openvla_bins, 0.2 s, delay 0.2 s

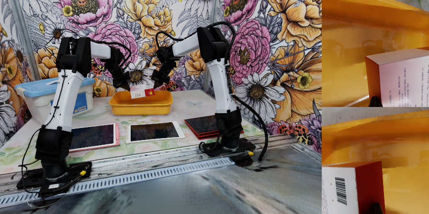R -37 -114 997, -47 62 63, 88 41 24, 0. L -179 -99 983, 40 64 66, 89 -44 -11, 0. Camera 411, 0 -92 -39

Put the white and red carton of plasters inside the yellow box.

130 138 130 126 128 127 0 128 137 129 125 128 129 0
